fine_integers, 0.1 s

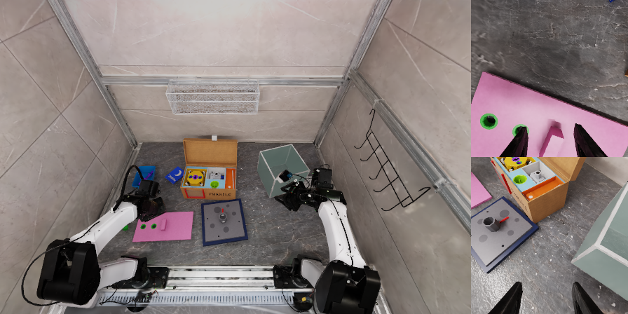R 267 -242 200, 47 60 -65, 79 -62 -1, 50. L 250 294 74, 33 8 -94, 45 -89 8, 45. Camera -131 -48 905, 65 -1 -76, 0 -100 1
26718,-24234,20046,-23006,-11118,-10610,4960,25026,29426,7403,30066,7316,5354,4479

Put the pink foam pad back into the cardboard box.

26725,-24234,20032,-22999,-11121,-10617,5000,22042,27728,6821,31057,2763,4403,4502
